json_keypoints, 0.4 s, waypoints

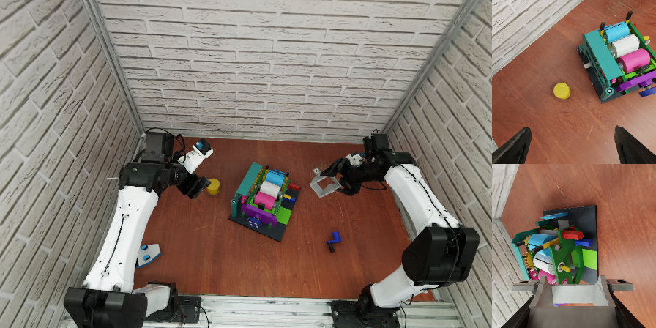R 370 -208 211, 29 54 -79, -41 -68 -61, 64. L 318 224 293, 55 -39 -74, -69 -71 -13, 82. Camera -111 93 905, 61 -2 -79, 2 -100 4
{"right": {"points": [334.5, -272.3, 306.0, 386.7, -179.4, 236.8, 352.4, -235.9, 185.6]}, "left": {"points": [251.5, 271.3, 381.6, 282.5, 187.5, 286.6, 352.6, 260.5, 300.0]}}

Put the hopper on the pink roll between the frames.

{"right": {"points": [357.5, -224.0, 331.3, 407.3, -120.6, 281.0, 356.4, -143.9, 234.9]}, "left": {"points": [282.9, 122.2, 416.5, 303.6, 55.9, 306.0, 389.9, 93.9, 347.3]}}
